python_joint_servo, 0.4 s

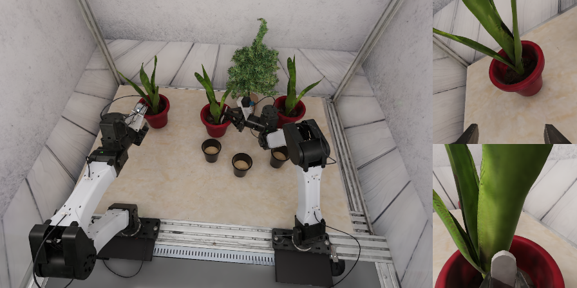R joints 19 128 66 62 -50 0, 464 -15 150, 37 93 0, 93 -37 -1, 18. L joints 1 53 35 -8 -1 30, 327 315 227, 91 3 -42, -18 -87 -46, 55. Camera -174 -5 881, 55 3 -84, 7 -100 1
right.servo_j([0.327, 2.243, 1.150, 1.076, -0.878, 0.000])
right.gripper.move(0.018)
left.servo_j([0.012, 0.919, 0.618, -0.145, -0.023, 0.518])
left.gripper.move(0.055)

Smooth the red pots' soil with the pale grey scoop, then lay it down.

right.servo_j([0.335, 2.211, 1.126, 1.043, -0.880, -0.002])
right.gripper.move(0.004)
left.gripper.move(0.054)
